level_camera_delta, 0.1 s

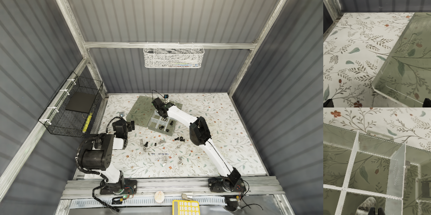R 60 816 654, 27 68 68, 96 -21 -17, 4. L -265 797 523, -20 42 89, 98 9 18, 94. Camera 877, 0 77 64, 100 0 0

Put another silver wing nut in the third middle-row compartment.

R500500500500500500496 L500500500500500500500
